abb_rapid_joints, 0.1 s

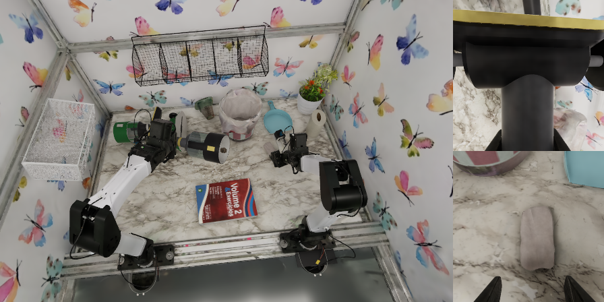R joints 1 91 39 1 -14 -14, 369 -260 48, 62 25 -75, 33 -94 -4, 59. L joints -23 82 66 -28 -14 -97, 382 184 209, 73 -5 -68, 66 -16 73, 36. Camera -187 3 970, 54 -4 -84, -10 -100 -2
T_ROB_R: MoveAbsJ [0.7,90.7,39.2,1.0,-14.1,-13.9], vmax, fine, tool0;
T_ROB_R: g_MoveTo 59.5;
T_ROB_L: MoveAbsJ [-23.4,82.0,66.2,-28.5,-14.0,-97.4], vmax, fine, tool0;
T_ROB_L: g_MoveTo 36.3;

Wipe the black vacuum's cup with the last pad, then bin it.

T_ROB_R: MoveAbsJ [0.1,91.9,38.2,8.4,-15.5,-15.6], vmax, fine, tool0;
T_ROB_R: g_MoveTo 59.9;
T_ROB_L: MoveAbsJ [-23.1,81.6,67.9,-24.8,-18.8,-98.7], vmax, fine, tool0;
T_ROB_L: g_MoveTo 0.0;
